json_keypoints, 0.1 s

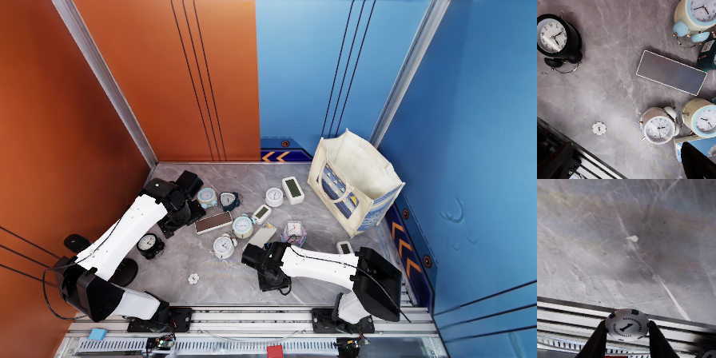R 102 -73 73, 1 4 -100, 18 -98 -3, 38. L 259 231 211, 20 17 -97, 64 -77 0, 94. Camera -120 -59 901, 65 0 -76, 0 -100 0
{"right": {"points": [100.7, -76.8, 193.0, 96.5, -43.9, 74.0, 106.7, -101.1, 72.1]}, "left": {"points": [234.9, 211.4, 326.5, 295.3, 187.7, 210.6, 222.2, 274.8, 210.5]}}

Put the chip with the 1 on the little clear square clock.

{"right": {"points": [105.1, -87.8, 264.5, 103.2, -77.6, 144.5, 106.5, -97.3, 144.4]}, "left": {"points": [234.8, 211.4, 326.4, 295.2, 187.6, 210.5, 222.0, 275.0, 210.4]}}
